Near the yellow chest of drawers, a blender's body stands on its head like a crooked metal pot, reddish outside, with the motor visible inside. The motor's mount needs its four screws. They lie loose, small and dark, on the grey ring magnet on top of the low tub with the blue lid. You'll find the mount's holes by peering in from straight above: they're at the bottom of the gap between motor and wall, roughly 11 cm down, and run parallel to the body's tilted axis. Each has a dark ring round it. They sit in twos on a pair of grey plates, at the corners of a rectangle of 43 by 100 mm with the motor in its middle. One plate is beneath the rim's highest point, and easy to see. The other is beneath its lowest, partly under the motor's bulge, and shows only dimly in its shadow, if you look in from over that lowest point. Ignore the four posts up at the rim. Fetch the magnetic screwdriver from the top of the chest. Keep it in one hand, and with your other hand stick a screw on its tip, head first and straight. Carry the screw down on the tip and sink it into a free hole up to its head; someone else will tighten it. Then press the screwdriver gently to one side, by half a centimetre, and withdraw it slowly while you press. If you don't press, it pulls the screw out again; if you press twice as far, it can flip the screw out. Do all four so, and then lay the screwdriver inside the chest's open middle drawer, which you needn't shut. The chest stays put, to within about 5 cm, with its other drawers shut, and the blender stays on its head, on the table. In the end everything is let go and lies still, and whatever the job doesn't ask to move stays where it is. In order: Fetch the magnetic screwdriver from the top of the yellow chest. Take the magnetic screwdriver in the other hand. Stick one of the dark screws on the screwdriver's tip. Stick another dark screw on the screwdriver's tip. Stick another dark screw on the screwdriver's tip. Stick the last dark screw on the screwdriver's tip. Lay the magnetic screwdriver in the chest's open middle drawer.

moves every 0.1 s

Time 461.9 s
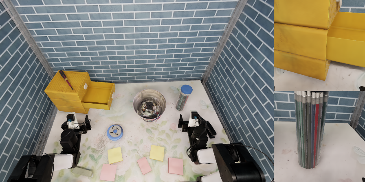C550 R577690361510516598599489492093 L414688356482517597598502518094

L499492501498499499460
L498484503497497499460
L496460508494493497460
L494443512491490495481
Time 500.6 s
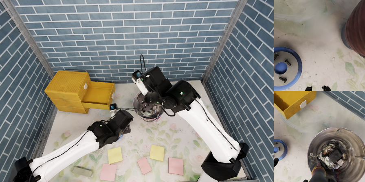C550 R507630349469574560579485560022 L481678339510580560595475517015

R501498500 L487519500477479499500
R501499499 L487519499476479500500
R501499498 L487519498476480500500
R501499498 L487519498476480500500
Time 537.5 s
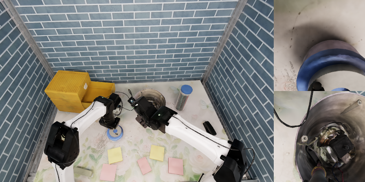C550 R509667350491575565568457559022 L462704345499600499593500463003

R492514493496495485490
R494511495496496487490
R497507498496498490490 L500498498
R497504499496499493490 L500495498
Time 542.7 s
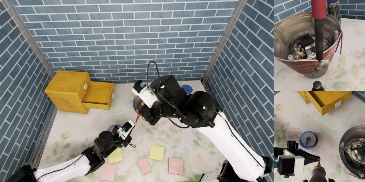C550 R504625328447572545565500576022 L496672335566520572568523431003

L500494500
hold
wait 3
L500500500
L500498500
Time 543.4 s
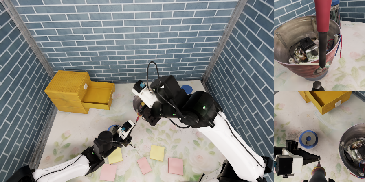C550 R505625328447572545565500576022 L496671335567519572568523431003

L502495498
L503494497
L503494496
L501495498
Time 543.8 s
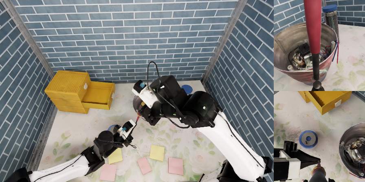C550 R505625328447572545565500576022 L498667333568517572568523430003

L500496499498499502498
L500494499
L501493499
L501492499
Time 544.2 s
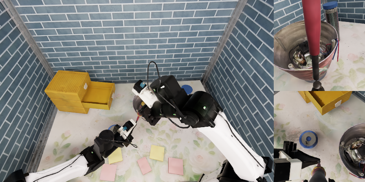C550 R505625328447572545565500576022 L498667333566521572568523430003

L501492499
L501492499
L501492500
L502492500
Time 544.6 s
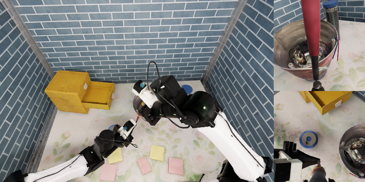C550 R505625328447572545565500576022 L498667333566522572568524430003

L502492500
L501492500
L501493500
L501493500
L501493500
L501493500
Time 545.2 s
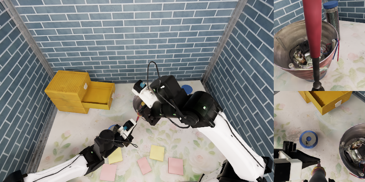C550 R505625328447572545565500576022 L498666333566521572568523431003

L501494500
L501497500
L501498500
L501498500
L501498500
L501498500
L501498500
L501498500
L501498500
L501498500
L501498500
L501498500501500499514
L501498500501500499514
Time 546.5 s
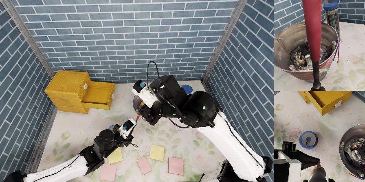C550 R504625328447572545565500576022 L498664333567518572569523431010

L501498500501500499511
R501497499 L498511500497499504500
R502494498 L496522500495498507500
R502493498 L496523500494498508500
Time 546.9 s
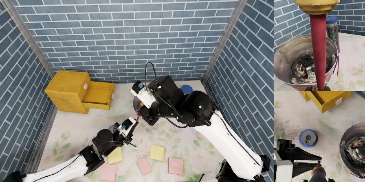C550 R504627328448573544565500576022 L499660333568512572569522431015

R502493498 L496522500495498507500
R502493498 L496520500495498506500
R503493500 L493515497497498505500
R504493502502501502490 L491511494497499504500
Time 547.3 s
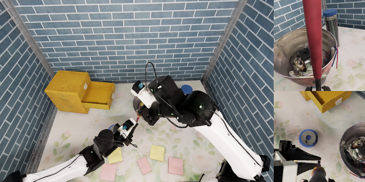C550 R504627328448573544565500576022 L499663333567518572568523430015

R506493507503503501490 L485506488498500503500
R508493510504504500490 L480501484499501503500
R512492517505507500490 L479504486498503507500
R515492524506509499490 L480511491496506512500
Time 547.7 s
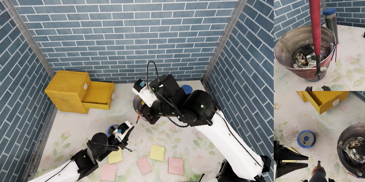C550 R505626329448573546566500575022 L494661328568518571568523430015

R518492530507511498490 L484521498493509519500
R518493534507512497490 L487525501492512523500
R516496538507512496490 L491521501492515523500
R515499540507512495490 L492521499492517523500
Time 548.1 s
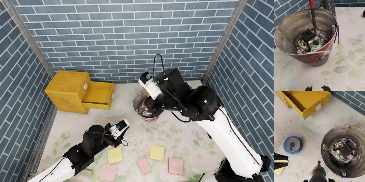C550 R511623339456570556575495566022 L488665330567536565557530424015

R515500540507512495490 L492526499490518525500
R516497540508513496490 L491528497490519525500
R516496540508513496490 L490526497490519525500
R516498540507512497490 L489526496490518524500
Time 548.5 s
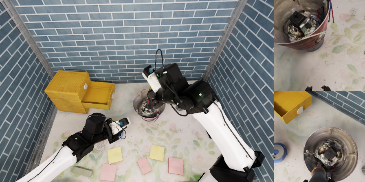C550 R516623349466569564582489556022 L484670333564557552539534415015

R516502540505511497490 L488525495490518524500
R516507539503511497490 L487525495490518524500
R515511538501510498490 L485524496490518524500
R515514537500509499490 L485523496490517523500
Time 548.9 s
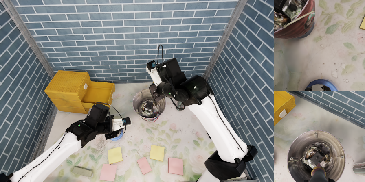C550 R520626359474570567587486547022 L481675335555574538519534408015

R514514534499508500490 L484523496489517523500
R512513531499506500490 L483523495489517523500
R507510524500504501490 L481523497489516524500
R504507519 L479523497489515524500
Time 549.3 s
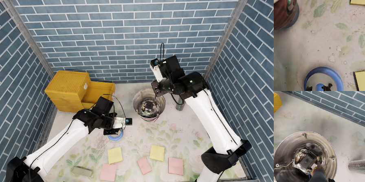C550 R525630366480571567590486542022 L478679336543587524498528404015

R501503513 L478523498489515525500
R499504510 L476522498489514525500
R498505508 L476522497489514525500
R498506507 L477520496490513523500
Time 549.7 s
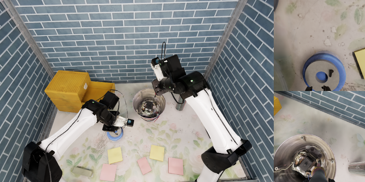C550 R525630367479570568590487541022 L474684339525596513481518404015

R498506507 L479517494491511519500
R499506507 L481514494491509516500
R499505506 L483512495492508515500
R499504505 L485512496492507514500
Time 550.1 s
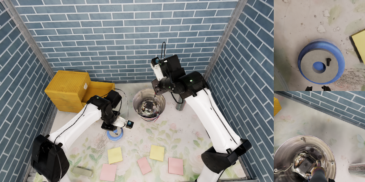C550 R525630368479570568590487541022 L471686340512599508472511405015

R499504504 L487512495492507513500
R500503502 L488512494492506512500
L489511494492506511500
L491509493493505509500
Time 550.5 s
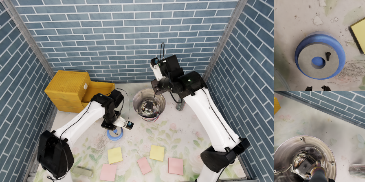C550 R525632369479570568590487541022 L469688341504600505466506406015

R500498499 L493508492494503506500
R500498499 L494506491494502504500
R500498499 L495506492494502503500
R500498499 L495506492494502503500
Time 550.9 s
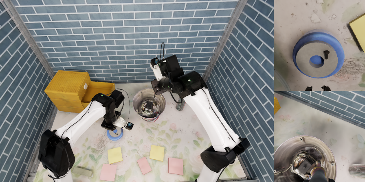C550 R525632369479570568590487541022 L468689340501600504465504406015

R500498499 L496506493495501503500
L496505494495501503500
R500498499 L498503496497500502500
L499501498
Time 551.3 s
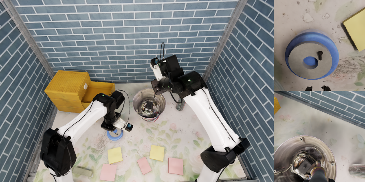C550 R525632369479570568590487541022 L467690339499600499464499407015

R500498499
hold
hold
hold
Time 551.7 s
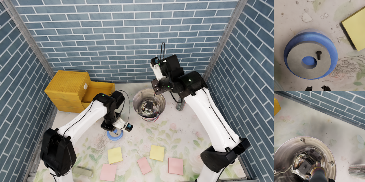C550 R525631369479570568590487541022 L467690338499600499464499407015

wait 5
R500502501499501500490 L501504500
R500504502 L501508500
R500510505 L503519499
R500517508 L503529497
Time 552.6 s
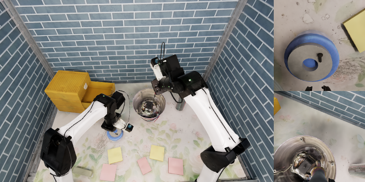C550 R525632369480571567590487541022 L467692338499600499463499407015

R500525512498502499490 L503532497499498500500
R501526515 L504529500
R501523516501502501490 L503524503501497499500
R501524516502502501490 L503520502
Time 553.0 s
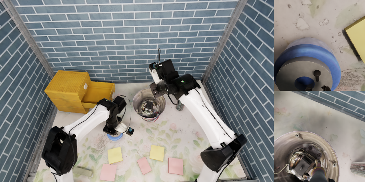C550 R525643373483575564590486541022 L468700338498600498464498407015

R500520513503502502490 L502515501
R500515511504501502490 L501512500
R500504508505501503490 L500509499
R501499506505501503490 L499508498
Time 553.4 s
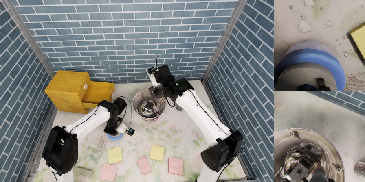C550 R524651375484576563591486540022 L469702338499600500464499407015

R502497504506501503490 L499506498
R503500502505501503490 L499506497
R503497501504501503490 L499506497
R502495502504501503490 L499506497
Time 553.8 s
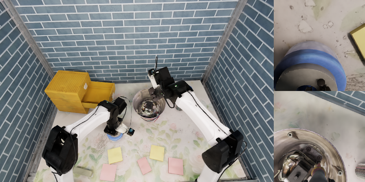C550 R525654376484575564591486539022 L469703338499600500465499406015

R502495502504501503490 L499505498
R502499500504501502490 L500503499
R503499499503501502490
R503497500503501502490
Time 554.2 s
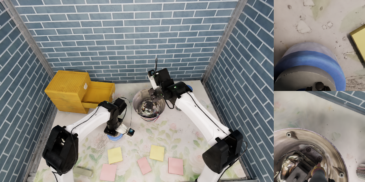C550 R525656377484575564591486539022 L468703338499600499465499406015

R503495501504501502490
R503494500504501502490
R503494499503501502490
R503492499503501502490
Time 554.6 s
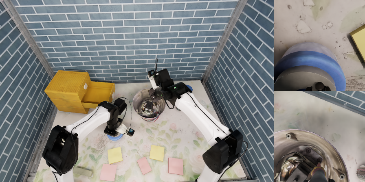C550 R524657377484574565591486539022 L468703338499600499466499406015

R503493499503501502490
R503493499503501502490
R503493498503501502490
R503493499
R501494499
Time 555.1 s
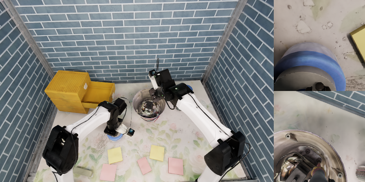C550 R525655377483573566591486538022 L468703338499600499466499406015

R500497500
hold
R500503500
R500503500
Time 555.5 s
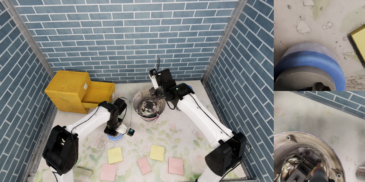C550 R525654377483572567592487538022 L468703338499600499466499406015

R500502500
hold
hold
hold
R499502500 L500500499500501500485
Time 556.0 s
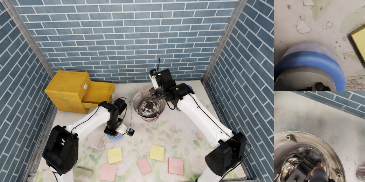C550 R525654377483572567592487538022 L468703338499600499466499406010

R499503501 L500500499500501500485
R499504501 L500500499500501500495
R499506501
R499505501
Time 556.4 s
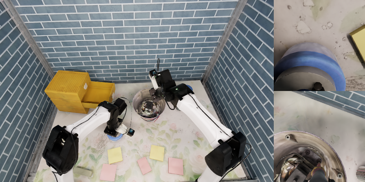C550 R525656377483572567592487538022 L468704338499600499465499406003

R499503501
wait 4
R499502501
R499504501500499499490
R500504501
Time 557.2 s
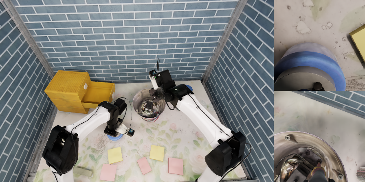C550 R525656377483572567592487538022 L468704338499600499465499406003

R500504500
R500502500
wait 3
R500502500
R500503500500498499490
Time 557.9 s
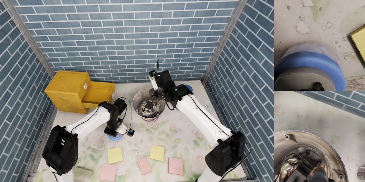C550 R525657377483572567592487538022 L468704338499600499465499406003

R500503501
R500503501500498498490
hold
hold
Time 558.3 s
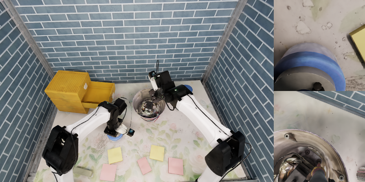C550 R525657377483572567591486539022 L468704338499600499465499406003

hold
hold
R500503501 L499497500
R500506501 L499494500
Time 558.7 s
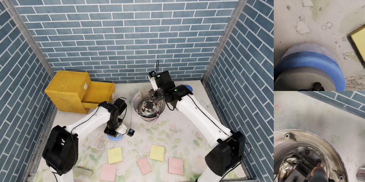C550 R525658377483572567591485540022 L468704338499600499465499406003

R501509500500501501490 L499486499
R503510500501502502490 L499478498500499499498
R507507497501506505490 L501472499502498496498
R511505493501509507490 L506466503505496492498
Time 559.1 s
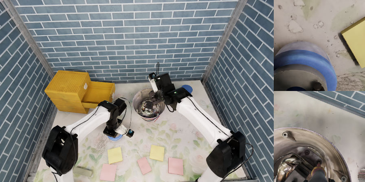C550 R525660377482571568591486538022 L468702335498600496465495406003

R513506493501513510490 L511465504508492486498
R515506493501515512490 L515465506509489481498
R515507493500517513490 L518469506510486477498
R516507492500518514490 L521474507510485475498
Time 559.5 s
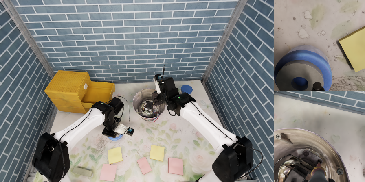C550 R529660376482566573596496527022 L471695333512599501471505404003

R516508492499518514490 L522475509511483474498
R516509491499519514490 L524474512512483473498
R516509491499519514490 L526471515513483471498
R516510490499519514490 L527469516513482471498
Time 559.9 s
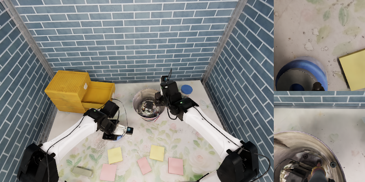C550 R532661374485562577599509512022 L475693331530595510487514402003

R516511489499519514490 L527468518514482470498
R516511489499519514490 L527466518514482470498
R515512488499519514490 L528465518514483469498
R515513488498519513490 L528462520515483469498
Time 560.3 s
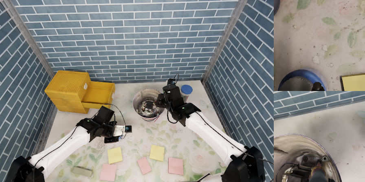C550 R535662372488558580597524497022 L479691330547585523507522403003

R514514487498518513490 L529460519515483469498
R514515487498518512490 L530458519515483468498
R512512490498516510490 L529456519516483468498
R510509493497513507490 L528454519516483467498
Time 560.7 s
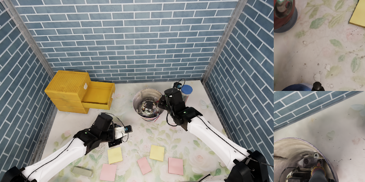C550 R538663371491556582592537485022 L485689329560572536525526407003

R506505497497510503490 L527451520517482467498
R504502499497507501490 L525448522517481467498
R503500499497505499490 L523446523518480467498
R502498499497504498490 L521444523518480466498
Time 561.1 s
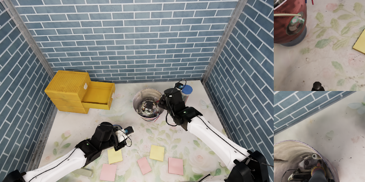C550 R539663371493557582590540480022 L491687329567555549542526413003

R502499499497503498490 L519442522518479466498
R501498499498503498490 L517440521517479466498
R500493501498499495490 L513443521516482470498
R497487502497496492490 L509449521513484474498
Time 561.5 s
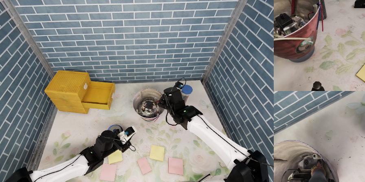C550 R539661371494558581590538480022 L496682330570536562558524422003

R494479504497490488490 L503457520511488480498
R491475504496485484490 L501461516509491484498
R490471502495480483490 L500466514508493487498
R491469501495476483490 L500470512507494490498
